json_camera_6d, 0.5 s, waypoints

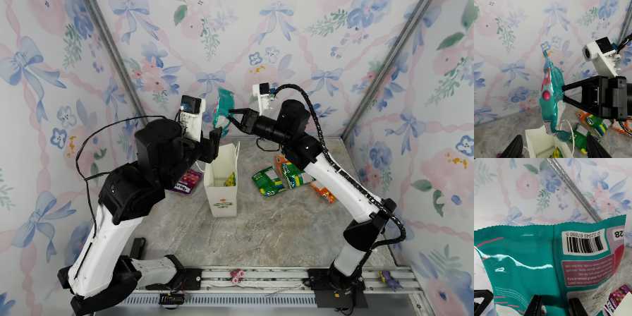R -21 -131 602, -90 -38 20, 26 -10 96, 24. L -74 -77 515, 35 -60 72, 93 29 -21, 62. Camera 887, 1 -62 -78
{"right": {"position": [-0.021, -0.131, 0.602], "rotation": [0.347, -0.918, -0.193, 0.259, -0.105, 0.960], "gripper": 0.024}, "left": {"position": [-0.074, -0.077, 0.515], "rotation": [0.083, -0.747, -0.660, 0.933, 0.291, -0.212], "gripper": 0.062}}

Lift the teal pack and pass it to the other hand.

{"right": {"position": [-0.022, -0.131, 0.601], "rotation": [0.346, -0.918, -0.193, 0.258, -0.105, 0.960], "gripper": 0.022}, "left": {"position": [-0.059, -0.114, 0.550], "rotation": [0.123, -0.812, -0.570, 0.933, 0.291, -0.213], "gripper": 0.062}}
